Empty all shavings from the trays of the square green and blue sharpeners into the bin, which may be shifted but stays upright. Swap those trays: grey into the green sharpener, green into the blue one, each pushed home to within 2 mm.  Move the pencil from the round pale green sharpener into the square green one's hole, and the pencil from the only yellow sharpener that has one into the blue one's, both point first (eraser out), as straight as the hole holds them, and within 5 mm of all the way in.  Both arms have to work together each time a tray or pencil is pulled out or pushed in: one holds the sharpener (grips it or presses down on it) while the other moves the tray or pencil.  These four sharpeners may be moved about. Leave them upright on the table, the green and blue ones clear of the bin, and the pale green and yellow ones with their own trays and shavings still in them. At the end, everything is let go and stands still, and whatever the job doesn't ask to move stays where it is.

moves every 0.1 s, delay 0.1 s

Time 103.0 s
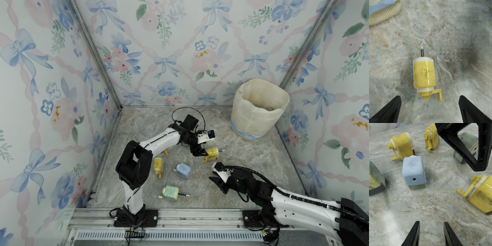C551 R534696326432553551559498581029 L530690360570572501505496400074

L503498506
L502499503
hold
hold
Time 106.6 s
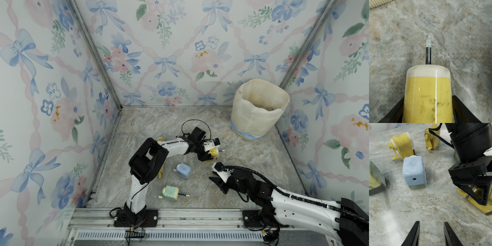C551 R534696326432553550559498581029 L539710362569572510516499401051

L500499500500500499486
L498484497499500500486
L497470494499501501486
L494453491499503500490
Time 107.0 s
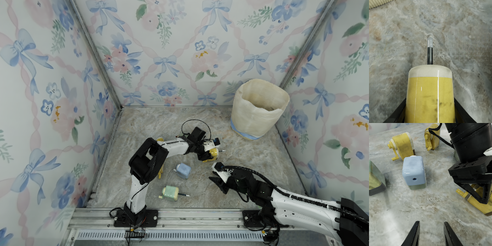C551 R534696326432553550559498581029 L539709362568572510516498401047

L495438491502506498490
L492446487502517496490
L486465479500529496490
L474490475497541498490
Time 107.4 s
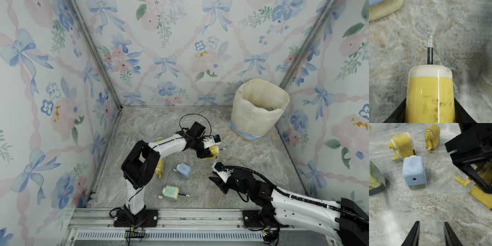C551 R534696326432553550559498581029 L537696358569572505509498400047

L464505471494548500490
L466511475495549500490
L468513475495548499490
L477512479497540497490
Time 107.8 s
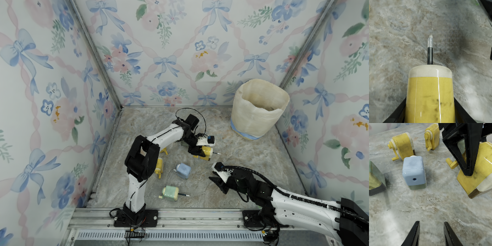C551 R534696326432553550559498581029 L527697357564574479471498404047

L485509486498533495490
L492511490498521494490
L497515493497512495490
L498516492495506496490
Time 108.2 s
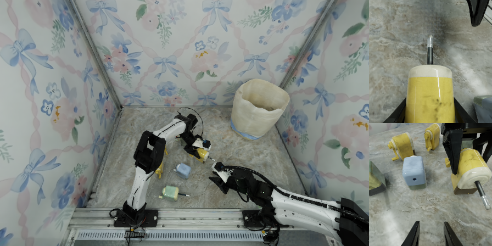C551 R534696326432553550559498581029 L524702357556575464444502417047

L499517492494503497490
L499518491493502497490
L499518492493502498490
R502500506500497502500 L499516492493501498490
